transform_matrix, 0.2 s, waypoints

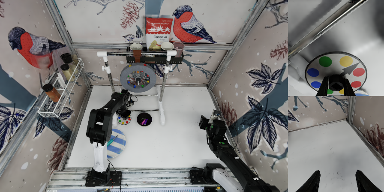R 317 -348 155, 89 -24 -39, -28 -96 -7, 58. L 377 216 62, 0 -1 -100, -55 -84 1, 21. Camera -93 87 894, 63 -2 -77, -1 -100 1
right matrix: 0.355 -0.284 0.891 0.317 -0.170 -0.957 -0.237 -0.348 0.919 -0.067 -0.388 0.155; gripper: 0.058
left matrix: 0.836 -0.548 0.001 0.377 -0.548 -0.836 -0.007 0.216 0.004 0.005 -1.000 0.062; gripper: 0.021

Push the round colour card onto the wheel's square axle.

right matrix: 0.355 -0.284 0.891 0.317 -0.170 -0.957 -0.237 -0.348 0.919 -0.067 -0.388 0.156; gripper: 0.060
left matrix: 0.852 -0.522 0.042 0.361 -0.521 -0.853 -0.036 0.217 0.055 0.009 -0.998 0.092; gripper: 0.000
